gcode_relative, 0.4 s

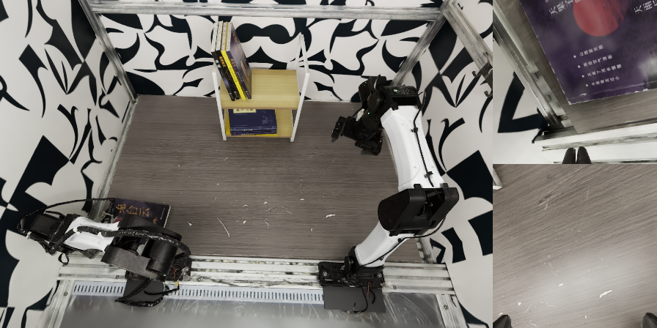R 346 -277 239, 17 4 -98, -37 -92 -10, 90. L 65 521 55, 15 30 -94, -48 -81 -33, 0. Camera -125 38 904, 50 0 -86, 3 -100 2

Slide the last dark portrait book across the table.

T1 G91 G1 X0.0 Y0.0 Z0.0 A0.0 B0.0 C0.0 S89.9
T2 G91 G1 X-0.5 Y-0.7 Z-2.2 A-0.3 B-0.1 C-0.1 S0.0
